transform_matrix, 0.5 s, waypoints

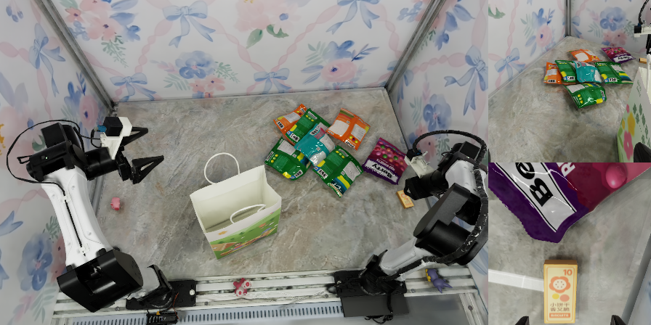R 261 -498 72, 23 1 -97, 21 -98 4, 52. L 295 265 365, 48 -84 -25, -87 -49 0, 92. Camera -103 46 970, 49 0 -87, -5 -100 -2
right matrix: 0.950 0.213 0.227 0.261 0.217 -0.976 0.006 -0.498 0.223 0.043 -0.974 0.072; gripper: 0.052
left matrix: 0.123 -0.871 0.476 0.295 -0.216 -0.491 -0.844 0.265 0.969 0.001 -0.249 0.365; gripper: 0.092

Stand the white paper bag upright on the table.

right matrix: 0.966 0.184 0.184 0.253 0.178 -0.983 0.046 -0.494 0.189 -0.012 -0.982 0.062
left matrix: 0.123 -0.872 0.474 0.294 -0.220 -0.490 -0.844 0.264 0.968 0.000 -0.252 0.365; gripper: 0.093
